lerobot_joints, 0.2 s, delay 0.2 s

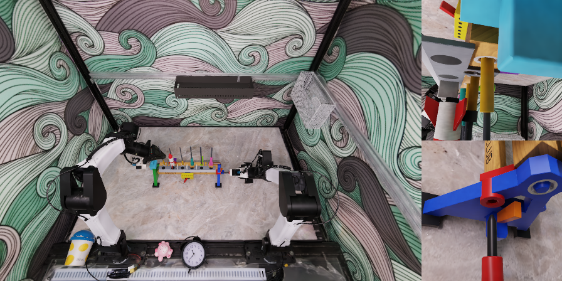R joints -1 99 47 -9 -49 -91, 351 -183 74, 33 75 -57, 87 0 50, 13. L joints -1 104 84 -54 47 -115, 379 168 180, 16 -74 -65, 97 25 -5, 6. Camera -134 -53 896, 65 -1 -76, 0 -100 1
{"right_j1.pos": -0.6, "right_j2.pos": 99.5, "right_j3.pos": 46.9, "right_j4.pos": -8.6, "right_j5.pos": -49.1, "right_j6.pos": -90.7, "right_grip.pos": 14, "left_j1.pos": -1.2, "left_j2.pos": 103.6, "left_j3.pos": 83.7, "left_j4.pos": -54.4, "left_j5.pos": 47.4, "left_j6.pos": -115.0, "left_grip.pos": 6}

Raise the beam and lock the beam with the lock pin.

{"right_j1.pos": 0.0, "right_j2.pos": 99.5, "right_j3.pos": 46.7, "right_j4.pos": -7.7, "right_j5.pos": -48.9, "right_j6.pos": -89.7, "right_grip.pos": 0, "left_j1.pos": -1.1, "left_j2.pos": 103.7, "left_j3.pos": 83.8, "left_j4.pos": -54.8, "left_j5.pos": 47.6, "left_j6.pos": -115.2, "left_grip.pos": 5}
